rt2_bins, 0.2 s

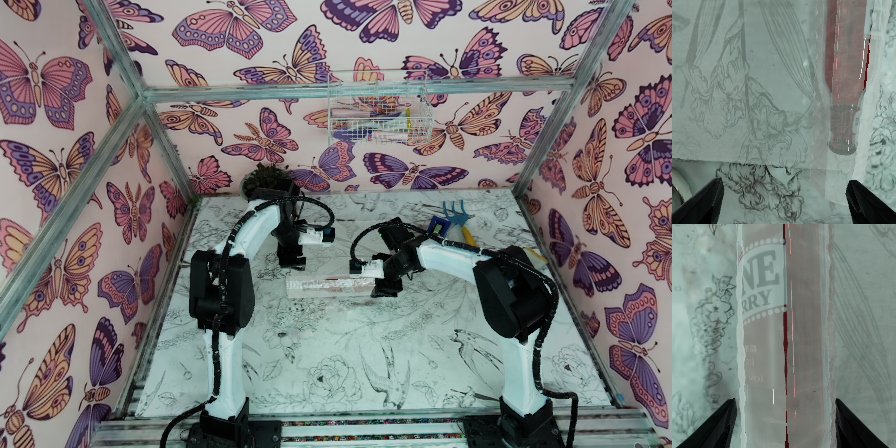R 370 -32 26, 11 44 -89, 99 0 12, 65. L 424 167 103, 8 -24 -97, -100 0 -8, 86. Camera -121 65 889, 64 0 -77, -2 -100 -2

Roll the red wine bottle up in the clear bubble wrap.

0 126 127 127 127 134 129 96 120 132 130 121 111 128 14
